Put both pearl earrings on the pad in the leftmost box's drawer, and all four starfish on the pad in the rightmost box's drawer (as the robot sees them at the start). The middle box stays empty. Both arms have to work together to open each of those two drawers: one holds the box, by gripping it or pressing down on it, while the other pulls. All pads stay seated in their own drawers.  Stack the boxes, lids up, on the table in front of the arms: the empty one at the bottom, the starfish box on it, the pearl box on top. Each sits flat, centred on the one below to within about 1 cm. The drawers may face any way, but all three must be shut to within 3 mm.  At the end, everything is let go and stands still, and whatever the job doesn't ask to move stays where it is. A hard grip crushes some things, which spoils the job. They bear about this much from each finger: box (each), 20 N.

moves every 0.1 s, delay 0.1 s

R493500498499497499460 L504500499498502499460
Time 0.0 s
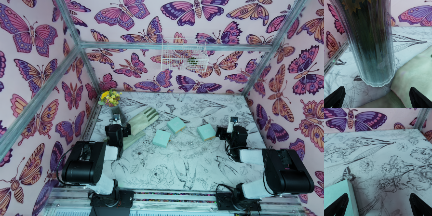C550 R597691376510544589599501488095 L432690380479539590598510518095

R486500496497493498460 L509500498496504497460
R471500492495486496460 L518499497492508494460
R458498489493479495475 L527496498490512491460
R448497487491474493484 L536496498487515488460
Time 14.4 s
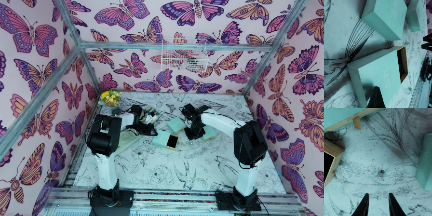C550 R544698358499600499596501527032 L492700367575565495558430460000

R502527499 L495506498498499504500
R501525500 L495506498498499504500
R499520501 L495506498498499505500
R500518501 L495506498498499505500
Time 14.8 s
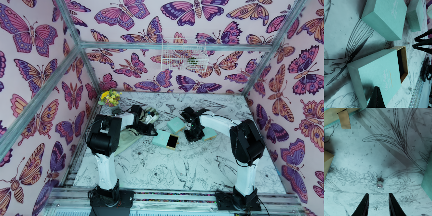C550 R545705357500600498597501526032 L492700367575565495558430460000

R500517500 L495506498498499504500
R501517500 L495506498498499504500
R501514499 L495506498498499505500
R501510498 L495506498498499505500
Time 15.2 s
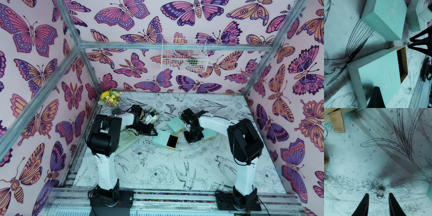C550 R544709358499600499597501526032 L492700367575565495558430460000

R501507498 L495506498498499504500
R501505498 L495506498498499504500
R502505497 L495506498498499504500
R502505497 L495506498498499505500
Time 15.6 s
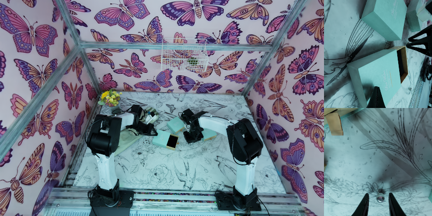C550 R544709358499600499597501526032 L492700367575565495558430460000

R502504497 L495506498498499505500
R501502499 L495506498498499504500
L495506498498499504500
L495506498498499505500
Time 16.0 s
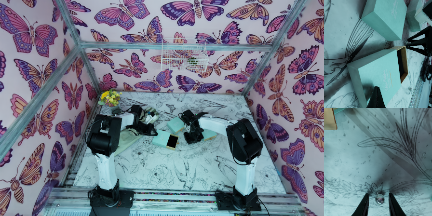C550 R545710357499600499596501527032 L492700367575565495558430460000

L495506498498499505500
L495506498498499504500
L495506498498499504500
R500500499500500500476 L495506498498499505500
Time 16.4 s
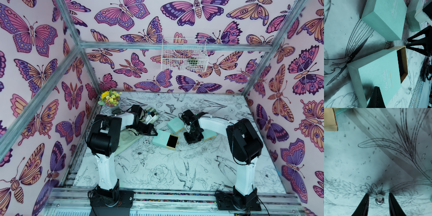C550 R545710358499600499596501527032 L492700367575565495558430460000

R500500499500500500476 L495506498498499505500
R500500500500500500488 L495506498498499504500
L495506498498499504500
L495506498498499504500
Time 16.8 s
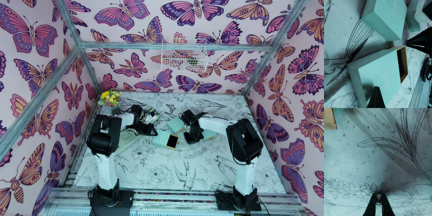C550 R545710357500600498596501527012 L492700367575565495558430460000

L495506498498499505500
R500500500500500500505 L495506498498499505500
L495506498498499504500
R500492500 L495506498498499504500
R500484500 L495506498498499505500
R500468500 L495506498498499505500
R499452501 L495506498498499504500
R486446501 L495506498498499504500
R475446498503501502500 L495506498498499505500
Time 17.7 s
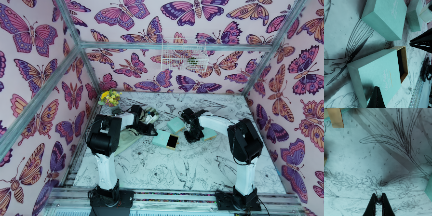C550 R544703358500600497596501527012 L492700367575565495558430460000

R456461490501502501500 L495506498498499505500
R441475481499504499500 L495506498498499504500
R432489484499503500500 L495506498498499504500
R432502490500503501500 L495506498498499504500
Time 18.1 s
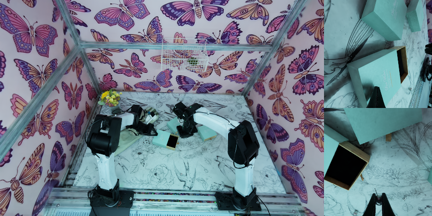C550 R526693357497600501596502529012 L492700367575565495558430460000

R455514493499504500500 L495506498498499505500
R474519495499504500500 L495506498498499505500
R489518496499504499500 L495506498498499504500
R494516500500503500500 L495506498498499504500
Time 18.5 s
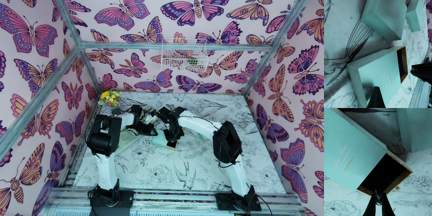C550 R515699355499600500596501529012 L492700367575565495558430460000

R498517498 L495506498498499505500
R501518497499502499500 L495506498498499504500
R500512497 L495506498498499504500
R497506500 L495506498498499504500
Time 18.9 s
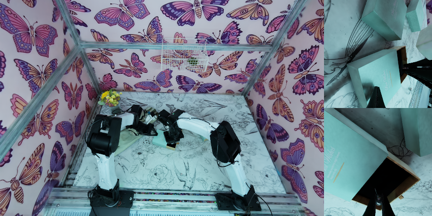C550 R515703355500600499596501528012 L492700367575565495558430460000

R496503500 L495506498498499505500
R497502499 L495506498498499505500
R498502499 L495506498498499504500
R498502499 L495506498498499504500
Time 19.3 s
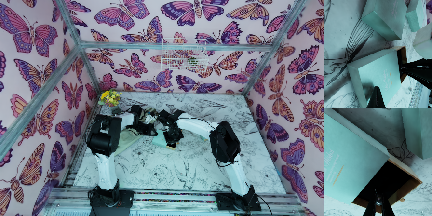C550 R515703355499600499596501528012 L492700367575565495558430460000

R499502499 L495506498498499504500
R499501499 L495506498498499505500
L495506498498499504500
L495506498498499504500
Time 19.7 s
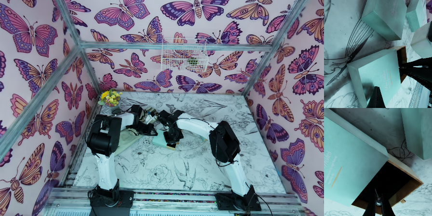C550 R515704355499600499597501526012 L492700367575565495558430460000

L495506498498499505500
R499500499500499500514 L495506498498499505500
R499500499500499500510 L495506498498499504500
R499500499500500500505 L495506498498499504500
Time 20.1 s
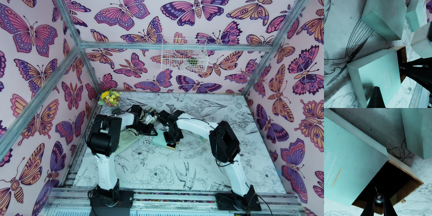C550 R515704355499600499596501526023 L492700367575565495558430460000

L495506498498499504500
L495506498498499504500
L495506498498499504500
L495506498498499505500
R500491501 L495506498498499505500
R500483501 L495506498498499504500
R502471492500501500511 L495506498498499504500
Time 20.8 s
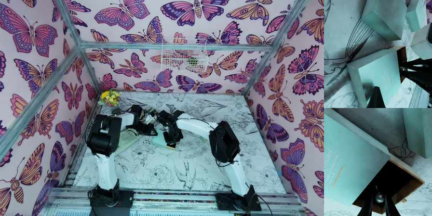C550 R515703355500600499596501526022 L492700367575565495558430460000

R505462484500502500511 L495506498498499504500
R512467460500505500506 L495506498498499504500
R517468443501507501500 L495506498498499504500
R521474429502510502500 L495506498498499504500
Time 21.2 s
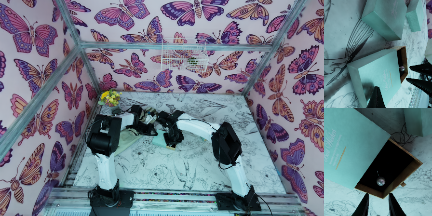C550 R518699344503600496597498524032 L492700367575565495558430460000

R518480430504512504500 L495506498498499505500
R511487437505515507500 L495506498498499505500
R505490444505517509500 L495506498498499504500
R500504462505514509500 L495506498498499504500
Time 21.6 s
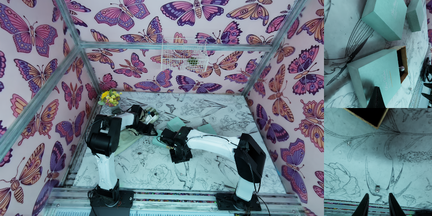C550 R524696319503600497599497516032 L492700367575565495558430460000

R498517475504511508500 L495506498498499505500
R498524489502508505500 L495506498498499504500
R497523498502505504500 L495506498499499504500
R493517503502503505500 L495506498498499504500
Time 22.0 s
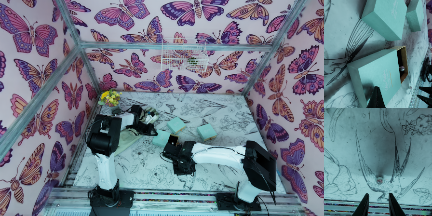C550 R525703312501600499600499509032 L492700367575565495558430460000

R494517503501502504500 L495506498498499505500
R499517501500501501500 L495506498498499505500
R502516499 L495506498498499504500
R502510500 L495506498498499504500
